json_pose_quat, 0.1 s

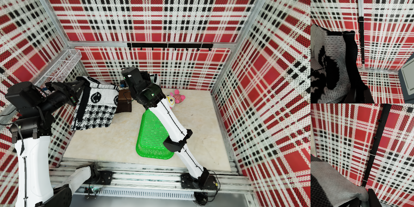R 419 6 452, 96 -9 -26, 27 18 94, 9. L 296 277 497, 91 -41 -11, 10 -3 99, 9. Camera -90 -62 862, 62 3 -79, 4 -100 0
{"right": {"position": [0.419, 0.006, 0.452], "rotation": [0.489, 0.529, 0.593, 0.361], "gripper": 0.009}, "left": {"position": [0.296, 0.277, 0.497], "rotation": [0.565, 0.621, 0.408, 0.357], "gripper": 0.009}}

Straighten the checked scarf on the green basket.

{"right": {"position": [0.415, 0.002, 0.450], "rotation": [0.501, 0.507, 0.582, 0.391], "gripper": 0.000}, "left": {"gripper": 0.000}}
